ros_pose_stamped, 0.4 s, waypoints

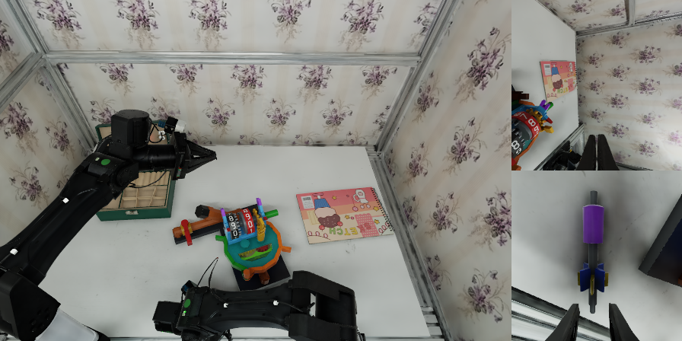R 94 2 40, 28 -16 -95, 68 -67 31, 28. L 375 37 347, 35 -88 -31, -1 -33 94, 1. Camera -113 -62 867, 65 -1 -76, 0 -100 2
right_pose: {position: {x: 0.0937, y: 0.0021, z: 0.0401}, orientation: {x: 0.908, y: 0.387, z: 0.096, w: 0.131}}
right_gripper: {position: 0.0276}
left_pose: {position: {x: 0.3753, y: 0.0369, z: 0.3474}, orientation: {x: 0.802, y: 0.101, z: 0.148, w: 0.569}}
left_gripper: {position: 0.0012}

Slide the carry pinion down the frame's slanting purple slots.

right_pose: {position: {x: 0.1004, y: 0.0034, z: 0.0254}, orientation: {x: 0.907, y: 0.387, z: 0.098, w: 0.131}}
right_gripper: {position: 0.0281}
left_pose: {position: {x: 0.3378, y: 0.0144, z: 0.3060}, orientation: {x: 0.842, y: 0.199, z: 0.124, w: 0.485}}
left_gripper: {position: 0.0019}
